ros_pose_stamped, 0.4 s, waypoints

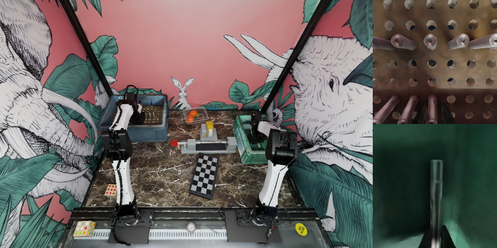R 436 -440 20, 12 -41 -91, 1 -91 41, 11. L 526 347 118, 31 0 -95, 1 -100 0, 19. Camera -120 43 879, 64 0 -77, 0 -100 0
right_pose: {position: {x: 0.4358, y: -0.4396, z: 0.0197}, orientation: {x: 0.976, y: 0.017, z: 0.056, w: 0.210}}
right_gripper: {position: 0.0107}
left_pose: {position: {x: 0.5264, y: 0.3471, z: 0.1184}, orientation: {x: -0.987, y: -0.007, z: -0.160, w: 0.001}}
left_gripper: {position: 0.0194}

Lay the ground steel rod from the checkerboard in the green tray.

right_pose: {position: {x: 0.4360, y: -0.4400, z: 0.0189}, orientation: {x: 0.977, y: 0.017, z: 0.057, w: 0.205}}
right_gripper: {position: 0.0257}
left_pose: {position: {x: 0.5264, y: 0.3471, z: 0.1184}, orientation: {x: -0.987, y: -0.008, z: -0.160, w: 0.001}}
left_gripper: {position: 0.0197}
